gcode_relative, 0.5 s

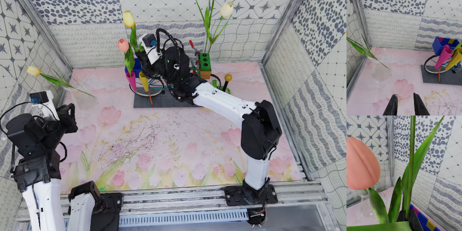R 446 100 362, 69 73 -1, 73 -69 6, 2. L 258 335 311, 95 -4 -31, 0 -99 12, 18. Camera -117 2 858, 51 -2 -86, -5 -100 -1

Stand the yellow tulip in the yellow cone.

T1 G91 G1 X-0.6 Y-0.4 Z-18.6 A-0.3 B-1.3 C0.3 S0.0
T2 G91 G1 X0.0 Y0.0 Z0.0 A0.0 B0.0 C0.0 S18.9
